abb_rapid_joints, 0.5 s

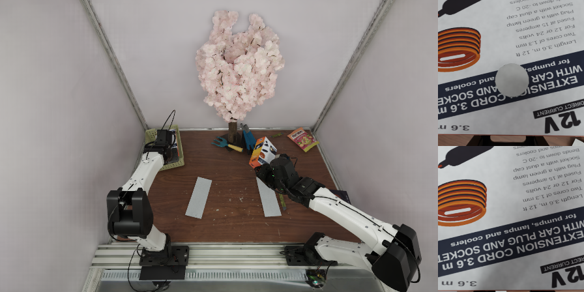R joints 38 66 51 -24 9 69, 295 -107 204, 69 34 -63, -29 -67 -68, 39. L joints -2 91 73 -41 -11 -12, 404 328 167, 52 18 -84, 25 -97 -5, 39. Camera -120 59 887, 64 2 -77, 0 -100 -2
T_ROB_R: MoveAbsJ [38.2,66.3,50.7,-23.8,9.1,69.1], vmax, fine, tool0;
T_ROB_R: g_MoveTo 38.8;
T_ROB_L: MoveAbsJ [-2.0,90.8,73.4,-40.7,-10.8,-11.6], vmax, fine, tool0;
T_ROB_L: g_MoveTo 38.6;

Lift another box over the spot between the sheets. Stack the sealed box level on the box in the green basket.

T_ROB_R: MoveAbsJ [38.2,65.3,50.4,-21.7,7.7,69.4], vmax, fine, tool0;
T_ROB_R: g_MoveTo 35.8;
T_ROB_L: MoveAbsJ [5.9,106.4,89.8,-37.9,-4.4,-6.1], vmax, fine, tool0;
T_ROB_L: g_MoveTo 36.0;
